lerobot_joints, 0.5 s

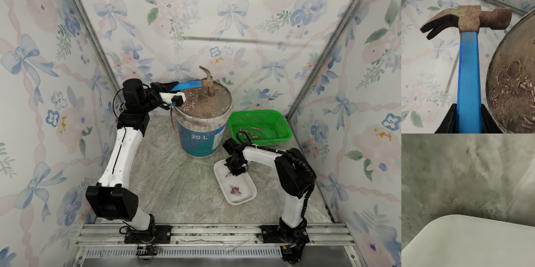R joints 33 111 72 -45 0 94, 307 -109 17, 7 4 -100, -88 -48 -8, 30. L joints -3 89 97 -9 40 74, 448 171 479, 72 -69 -2, -21 -19 -96, 25. Camera -119 78 884, 63 -1 -78, 0 -100 1
{"right_j1.pos": 32.8, "right_j2.pos": 111.4, "right_j3.pos": 71.7, "right_j4.pos": -45.1, "right_j5.pos": 0.4, "right_j6.pos": 94.3, "right_grip.pos": 32, "left_j1.pos": -3.4, "left_j2.pos": 88.8, "left_j3.pos": 97.3, "left_j4.pos": -9.1, "left_j5.pos": 39.6, "left_j6.pos": 74.5, "left_grip.pos": 27}

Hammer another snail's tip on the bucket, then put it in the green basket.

{"right_j1.pos": 32.7, "right_j2.pos": 111.2, "right_j3.pos": 72.0, "right_j4.pos": -45.3, "right_j5.pos": 0.0, "right_j6.pos": 94.2, "right_grip.pos": 0, "left_j1.pos": -3.4, "left_j2.pos": 88.8, "left_j3.pos": 97.3, "left_j4.pos": -9.1, "left_j5.pos": 39.6, "left_j6.pos": 74.5, "left_grip.pos": 0}
